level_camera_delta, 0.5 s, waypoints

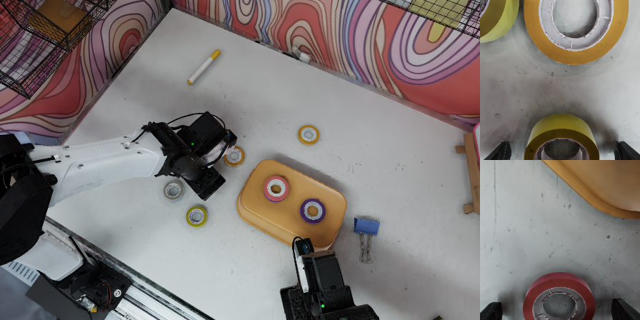R 137 725 -16, -3 98 18, 98 -1 22, 81. L -95 727 247, 14 98 12, 67 0 -75, 75. Camera 742, -1 93 37, 100 1 0

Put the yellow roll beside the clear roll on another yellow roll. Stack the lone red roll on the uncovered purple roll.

R499504503503500502501 L503501503503500497460
